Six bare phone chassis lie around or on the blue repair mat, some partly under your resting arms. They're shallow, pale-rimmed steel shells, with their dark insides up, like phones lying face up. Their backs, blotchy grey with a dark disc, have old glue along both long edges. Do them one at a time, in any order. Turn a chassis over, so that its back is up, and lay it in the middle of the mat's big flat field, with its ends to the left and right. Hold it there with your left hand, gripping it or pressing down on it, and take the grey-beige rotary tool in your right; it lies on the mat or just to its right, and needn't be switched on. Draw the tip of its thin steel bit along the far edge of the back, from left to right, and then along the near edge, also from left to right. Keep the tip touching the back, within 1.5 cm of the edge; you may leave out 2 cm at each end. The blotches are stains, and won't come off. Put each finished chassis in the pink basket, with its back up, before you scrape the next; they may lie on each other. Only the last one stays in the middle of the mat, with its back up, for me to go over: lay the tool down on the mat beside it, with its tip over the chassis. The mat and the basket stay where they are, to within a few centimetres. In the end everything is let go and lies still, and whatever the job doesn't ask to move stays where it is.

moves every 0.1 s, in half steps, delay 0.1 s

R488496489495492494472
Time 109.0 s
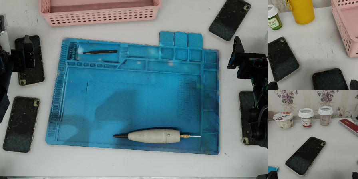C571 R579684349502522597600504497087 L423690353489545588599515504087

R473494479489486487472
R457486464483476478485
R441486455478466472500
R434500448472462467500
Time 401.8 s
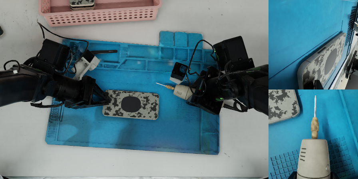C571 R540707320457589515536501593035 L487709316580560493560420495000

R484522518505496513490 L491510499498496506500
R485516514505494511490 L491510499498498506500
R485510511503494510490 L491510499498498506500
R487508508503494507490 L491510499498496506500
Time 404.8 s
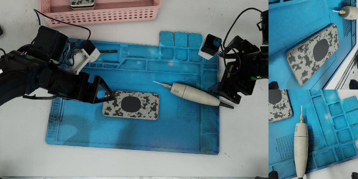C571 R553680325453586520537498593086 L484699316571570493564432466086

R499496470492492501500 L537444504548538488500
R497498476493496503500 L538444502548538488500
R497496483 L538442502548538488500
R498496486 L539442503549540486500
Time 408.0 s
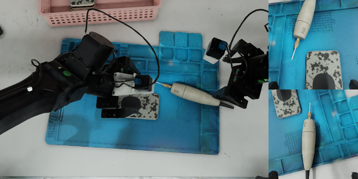C571 R553680321452586516534502594086 L505693316570572506493515401086

L500496500
hold
hold
hold
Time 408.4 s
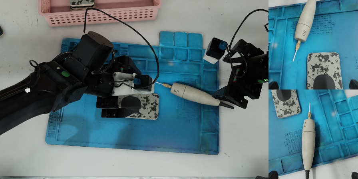C571 R553680321452586516534502594086 L506692316570571506493516401086

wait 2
L496532499493498507500
L492556497487498511500
L492560497487498511500
L489570495484498513500
L489564495486498512500
L491560496486498512500
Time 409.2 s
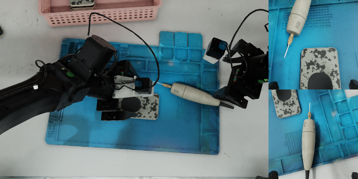C571 R553680321452586516534502594086 L505700315567574502493509401086

L491554496487498511500
L492544497490498507500
L493538500491498509500
L493536500491498509500
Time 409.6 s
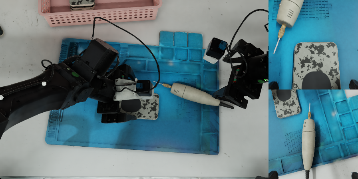C571 R553680321452586516534502594086 L504705315565576499493505400086

L493538500491498509500
L494536501491498509500
L494534501493498507500
L496532502493498507500
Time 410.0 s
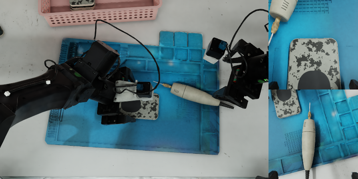C571 R553680321452586516534502594086 L504708314563578497493502400086

L498526503494498505500
L498522503497498505500
L498516506
L498514506
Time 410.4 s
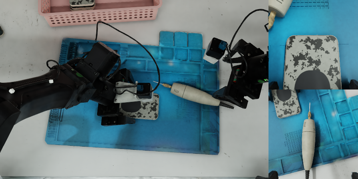C571 R553680321452586516534502594086 L504710314562578496493501400086

L497514505
L498514503
L498512503
L498508506
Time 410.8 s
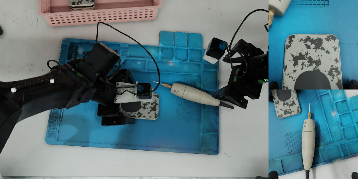C571 R553680321452586516534502594086 L504711314562578496493500400086

L497506505
L497506505
L496506502
L496506499
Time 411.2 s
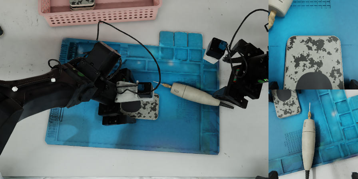C571 R553680321452586516534502594086 L504711314562578496493500400086

L496506499
L496506499
L496506499498500503460
L496506499498500503460
L497506498499500502460
L495506494499500502460
